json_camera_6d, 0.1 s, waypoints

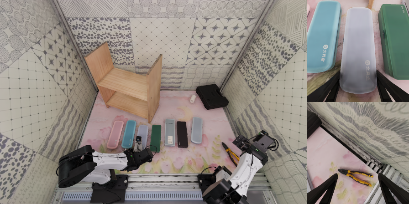R 542 258 755, 49 16 85, 64 60 -48, 92. L -89 322 869, 5 -2 100, 100 6 -5, 75. Camera 898, 1 -63 -78
{"right": {"position": [0.542, 0.258, 0.755], "rotation": [0.585, -0.788, -0.193, 0.643, 0.595, -0.482], "gripper": 0.092}, "left": {"position": [-0.089, 0.322, 0.869], "rotation": [0.055, -0.998, -0.022, 0.997, 0.056, -0.046], "gripper": 0.075}}

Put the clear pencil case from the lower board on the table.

{"right": {"position": [0.543, 0.257, 0.756], "rotation": [0.586, -0.786, -0.197, 0.639, 0.598, -0.484], "gripper": 0.092}, "left": {"position": [-0.088, 0.321, 0.869], "rotation": [0.045, -0.999, -0.029, 0.997, 0.046, -0.054], "gripper": 0.090}}
